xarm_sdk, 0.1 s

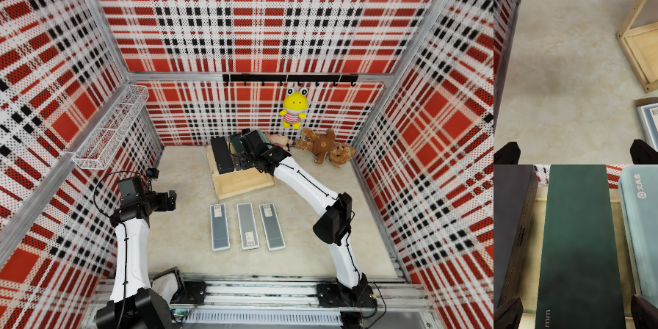R 457 57 249, 67 25 -70, 35 -93 1, 86. L 288 379 210, 69 0 -72, 1 -100 1, 86. Camera -106 52 882, 64 1 -77, 2 -100 0
right.set_servo_cartesian([456.5, 57.4, 249.3, 179.4, -46.0, 21.2])
right.set_gripper_position(844)
left.set_servo_cartesian([288.4, 379.5, 209.6, 179.6, -43.7, 0.8])
left.set_gripper_position(847)

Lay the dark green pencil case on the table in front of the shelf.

right.set_servo_cartesian([458.3, 56.7, 241.4, 179.2, -45.7, 21.2])
right.set_gripper_position(846)
left.set_servo_cartesian([288.6, 379.5, 209.6, 179.6, -43.8, 0.7])
left.set_gripper_position(846)
